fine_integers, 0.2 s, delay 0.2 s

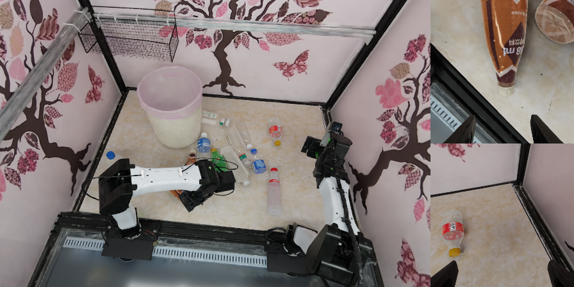R 349 -397 208, 84 -22 -49, -25 -97 0, 89. L 109 80 106, 4 26 -97, 71 -69 -16, 56. Camera -156 -14 935, 54 3 -84, 9 -100 2
34930,-39746,20824,25905,-3342,15096,8920,10903,7964,10628,-26917,-11046,-1932,5557

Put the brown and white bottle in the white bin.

34927,-39736,20807,25911,-3344,15066,8920,10992,8263,8805,-26694,-11098,-1989,5529
